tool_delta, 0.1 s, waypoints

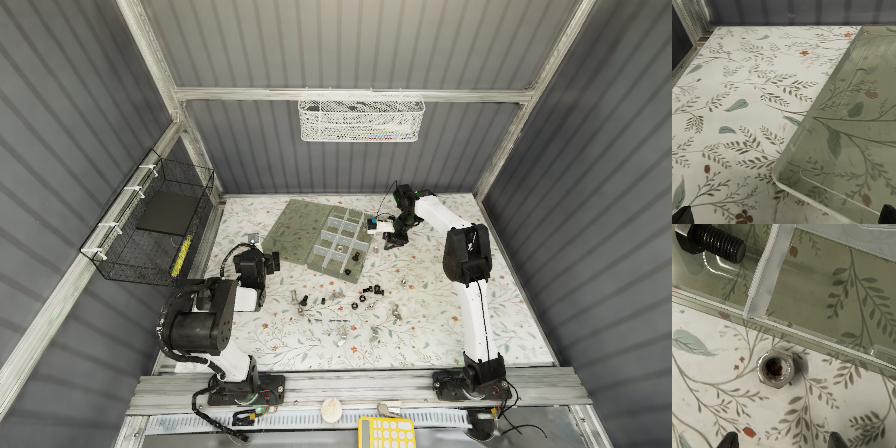R 189 828 592, -37 93 -1, 1 2 100, 44. L -265 797 523, -20 42 89, 98 9 18, 94. Camera 877, 0 77 64, 100 0 0

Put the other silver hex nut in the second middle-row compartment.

R511499498500504499501 L500500500500500500500
